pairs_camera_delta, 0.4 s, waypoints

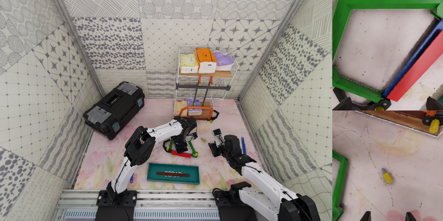R 283 202 867, -23 -13 97, 95 -25 19, 39. L 73 224 894, -2 63 78, 33 74 -59, 85. Camera 894, 1 -63 -78

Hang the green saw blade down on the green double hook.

R: position x=+0 y=+0 z=+0 rotation rx=+0.1 ry=+0.0 rz=+0.0 grip=+1 | L: position x=-26 y=-17 z=-5 rotation rx=+0.2 ry=-14.6 rz=-17.7 grip=+1
